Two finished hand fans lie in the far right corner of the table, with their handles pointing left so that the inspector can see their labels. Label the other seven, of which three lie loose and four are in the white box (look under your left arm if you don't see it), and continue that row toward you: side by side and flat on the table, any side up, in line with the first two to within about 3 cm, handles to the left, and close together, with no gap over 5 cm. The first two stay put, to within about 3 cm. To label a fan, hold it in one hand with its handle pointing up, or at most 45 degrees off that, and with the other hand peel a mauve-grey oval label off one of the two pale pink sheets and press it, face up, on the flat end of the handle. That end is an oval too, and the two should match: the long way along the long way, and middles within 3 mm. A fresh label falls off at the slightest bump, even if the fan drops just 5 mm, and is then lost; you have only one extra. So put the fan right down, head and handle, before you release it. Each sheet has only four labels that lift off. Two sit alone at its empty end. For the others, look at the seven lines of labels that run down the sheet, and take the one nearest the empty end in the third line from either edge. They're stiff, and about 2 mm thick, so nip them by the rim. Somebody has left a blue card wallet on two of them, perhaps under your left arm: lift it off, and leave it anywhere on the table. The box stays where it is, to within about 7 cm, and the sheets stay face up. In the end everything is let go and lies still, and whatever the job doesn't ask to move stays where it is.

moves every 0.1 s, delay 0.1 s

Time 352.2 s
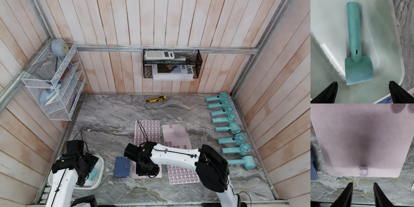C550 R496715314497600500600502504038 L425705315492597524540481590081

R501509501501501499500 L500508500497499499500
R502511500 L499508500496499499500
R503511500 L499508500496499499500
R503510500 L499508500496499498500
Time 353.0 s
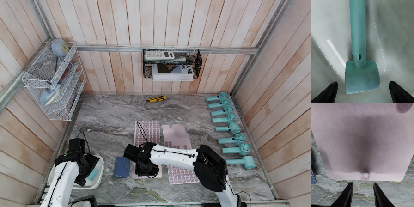C550 R495717315497600501600503504038 L424710315494599515539489591081

R504509500501501498500 L501508499496500498500
R504509500 L501508499495500498500
R503510500 L501508499495500498500
R503509501 L501508499495500498500
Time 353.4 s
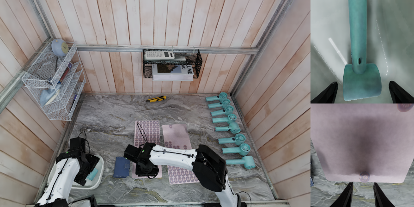C550 R496718314498600500600502504038 L424714315496599509538493592081

R503509501 L501507500495500498500
R503509501501501498500 L501507500495500498500
R503509501 L501506501496500499500
R504509500 L501505502496500499500
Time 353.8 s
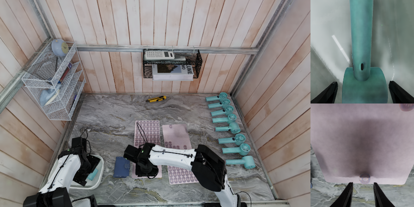C550 R495719314498600500600502504038 L425716314497600504538497592081

R503508501 L500505503496500499500
R502507501 L500505502496500499500
R503506501 L500501503
R503506501 L500497505
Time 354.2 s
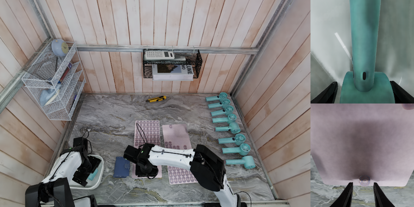C550 R495720314499600500600501504038 L425719314499600499538502592081

R504506501 L500496505
R504506500 L500496504
R504506500 L500496504
R503505501 L500496503
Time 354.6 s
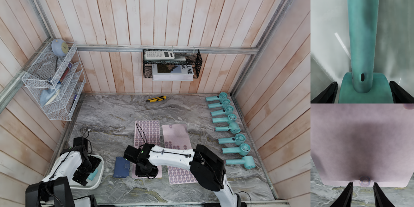C550 R496721314499600500600501504038 L425719314498600499538501592081

R502503501 L500498501
hold
L501500497
L501500497
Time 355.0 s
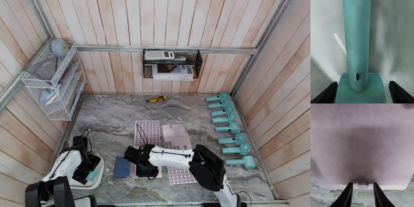C550 R496722315500600501600500504038 L424718316498600500538501592081

L501500498
hold
hold
hold
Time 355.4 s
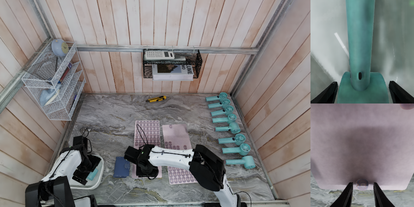C550 R496722315500600501600500503037 L424718315498600499538502593081

hold
R500502499499499499500
R500505500
R500505500
R499504500
R499503500
R499503500
R499503500
R499503500
R499503500
R500500500
hold
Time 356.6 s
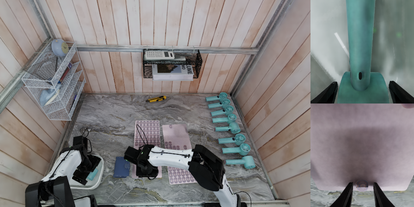C550 R496722315501600501600499503037 L424718315498600499538502593081

hold
hold
R500500500500500500478 L501500499501501500460
R500500500500500500478 L502499499501501500460
R502500500500500499488 L502499499501501500460
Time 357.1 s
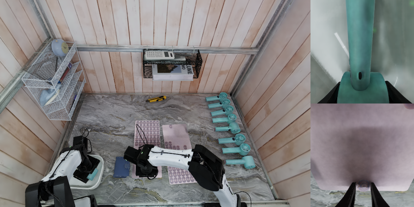C550 R496722315500600501600500504023 L425718315498600499538502593058

R502500499 L501499499501500500460
R502500499 L500499498501500500460
R502500499 L500499498501500500460
R502497500500500500500 L501500498
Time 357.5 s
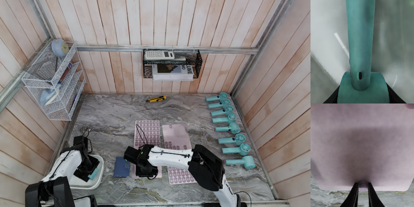C550 R496722315500600501600500504019 L425718315498600500538501592053

R502493500501500501500 L501501497
R502489500501500502500 L501491497
R502485500502500503500 L500480498
R503481500502501504500 L500466500
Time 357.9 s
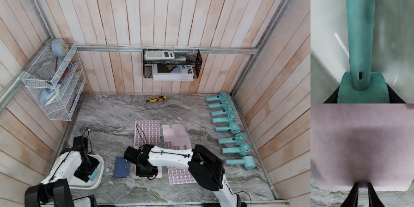C550 R496722315500600501600500504019 L425717313499600499538502592053

R503477501502501505500 L499455504
R505474502502503506500 L499451503
R506470505501504507500 L501452499
R507466508501506509500 L508460497500504501490
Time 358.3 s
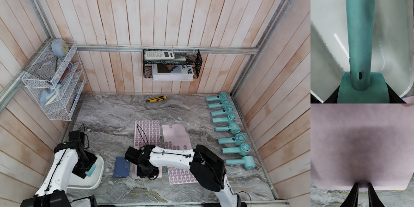C550 R497722314500600501600500504019 L425705316498600502538499592053

R507465510501507510500 L514467498503508502490
R510465511500509511500 L522478502507514504490
R510465511499510512500 L525484506511516506490
R510465511499511513500 L525488511513517508490
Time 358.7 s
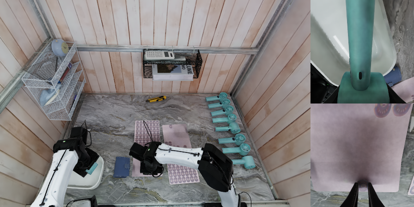C550 R501717316496600501600504499019 L431696316498600507549495587053

R509465512499511514500 L524491514515516509490
R508465512500511514500 L522496516516515509490
R508465511500511514500 L522497519517515509490
R508465511499511513500 L522497521519515509490
